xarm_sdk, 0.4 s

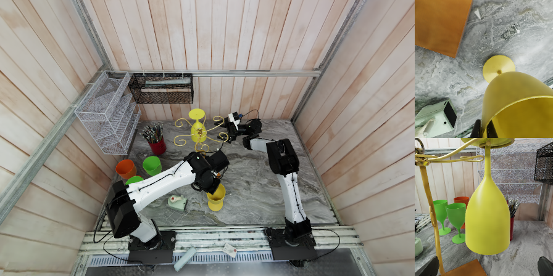R 467 -2 218, -10 99 9, 99 10 -3, 91. L 177 56 170, 12 -12 -99, -57 -82 3, 4. Camera -124 66 882, 63 -1 -78, -2 -100 0
right.set_servo_cartesian([466.8, -1.9, 218.3, -17.9, -84.3, -66.5])
right.set_gripper_position(838)
left.set_servo_cartesian([177.3, 56.2, 170.4, 178.2, -9.7, -34.2])
left.set_gripper_position(38)

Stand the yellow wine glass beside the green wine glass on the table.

right.set_gripper_position(850)
left.set_servo_cartesian([172.9, 65.0, 162.9, 179.9, -7.0, -34.4])
left.set_gripper_position(336)
